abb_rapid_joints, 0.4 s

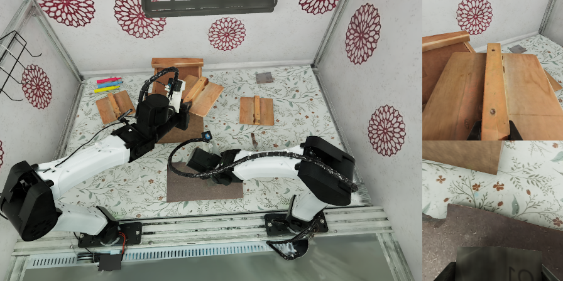R joints 64 90 49 -26 29 46, 218 -38 70, 61 12 -78, 22 -98 3, 63. L joints -43 79 53 4 -13 -6, 339 32 249, 81 -47 -35, -50 -87 1, 19. Camera -186 -29 861, 53 -2 -85, -6 -100 -2
T_ROB_R: MoveAbsJ [64.2,90.0,48.7,-25.6,29.1,45.6], vmax, fine, tool0;
T_ROB_R: g_MoveTo 63.2;
T_ROB_L: MoveAbsJ [-43.2,78.6,53.4,3.7,-13.0,-5.8], vmax, fine, tool0;
T_ROB_L: g_MoveTo 19.3;

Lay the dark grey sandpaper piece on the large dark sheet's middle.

T_ROB_R: MoveAbsJ [65.7,96.2,50.4,-19.1,29.6,47.0], vmax, fine, tool0;
T_ROB_R: g_MoveTo 56.7;
T_ROB_L: MoveAbsJ [-43.3,79.0,52.8,0.1,-12.1,-5.6], vmax, fine, tool0;
T_ROB_L: g_MoveTo 0.0;
